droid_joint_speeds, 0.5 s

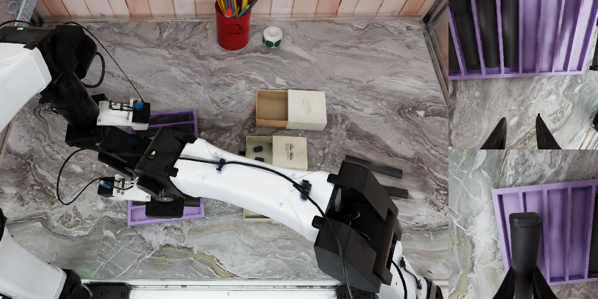R joints 65 128 110 -60 -3 -25, 193 135 71, 2 19 -98, 100 1 2, 20. L joints -5 103 84 -78 8 77, 299 255 115, -14 -11 -98, -98 -13 15, 32. Camera 29 8 693, 40 1 -92, 0 -100 -1

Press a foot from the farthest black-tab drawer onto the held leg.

[0.06, 0.27, 0.43, -0.27, 0.05, -0.02, 1.00, 0.14, -0.08, -0.16, 0.18, -0.01, 0.32, 0.65]
